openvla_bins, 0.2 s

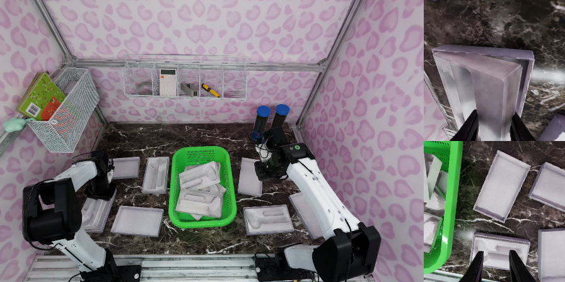R 193 123 771, -8 37 93, 97 -16 15, 28. L -463 243 871, -29 66 69, 96 21 20, 34. Camera 876, 1 -64 -77

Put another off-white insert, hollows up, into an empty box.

128 128 128 128 128 128 80 127 129 128 131 127 129 0
